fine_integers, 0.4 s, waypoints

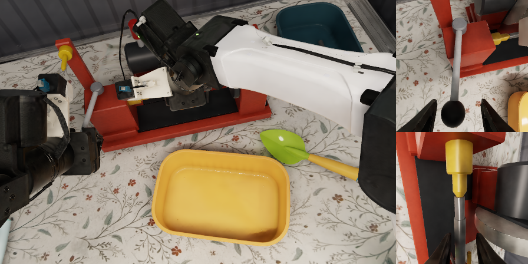R 450 -13 115, 49 18 -85, 87 -3 50, 34. L 353 169 154, 62 -15 -77, -24 -97 0, 57. Camera 61 -12 625, 48 -4 -88, -22 -97 -8
45032,-1311,11545,19761,20047,7241,3387,35338,16861,15374,28591,-3426,10407,5714

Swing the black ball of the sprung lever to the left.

44865,-1031,11200,19766,20259,7249,3326,35190,17243,14689,28651,-3537,10260,4429
